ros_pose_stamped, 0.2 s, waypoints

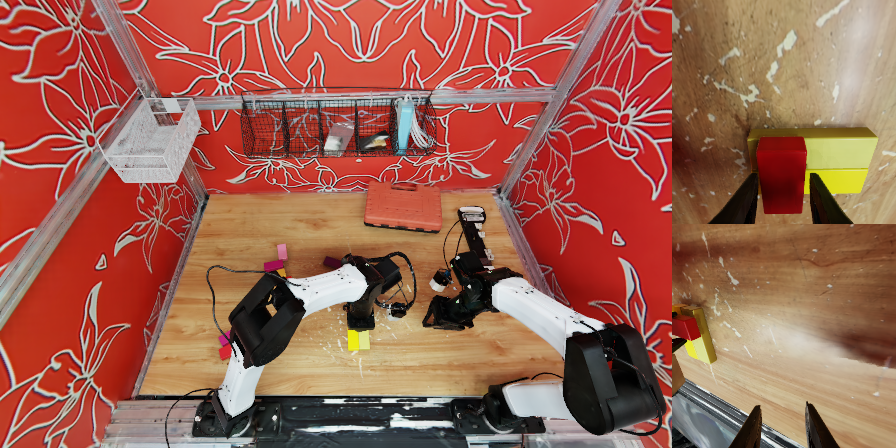R 201 -182 68, -2 46 -89, -1 -89 -46, 33. L 222 6 37, 0 2 -100, -100 0 0, 35. Camera -107 53 869, 63 1 -78, -1 -100 -2
right_pose: {position: {x: 0.2013, y: -0.1815, z: 0.0678}, orientation: {x: -0.971, y: 0.001, z: 0.009, w: 0.238}}
right_gripper: {position: 0.0329}
left_pose: {position: {x: 0.2222, y: 0.0059, z: 0.0374}, orientation: {x: -0.707, y: 0.707, z: 0.007, w: 0.004}}
left_gripper: {position: 0.0350}

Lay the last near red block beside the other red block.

right_pose: {position: {x: 0.2012, y: -0.1815, z: 0.0677}, orientation: {x: -0.971, y: 0.001, z: 0.009, w: 0.238}}
right_gripper: {position: 0.0319}
left_pose: {position: {x: 0.2222, y: 0.0052, z: 0.0694}, orientation: {x: -0.707, y: 0.707, z: -0.009, w: -0.001}}
left_gripper: {position: 0.0431}
